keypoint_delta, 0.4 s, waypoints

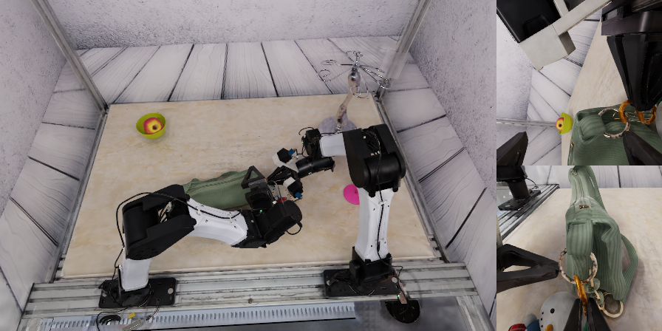R 53 815 495, -92 32 -23, -22 5 97, 3. L 13 751 459, -12 16 98, 32 94 -12, 86. Camera 892, -2 83 56, 100 2 0

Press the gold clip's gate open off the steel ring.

R508500506495492508498490500 L502513511497501499499501499
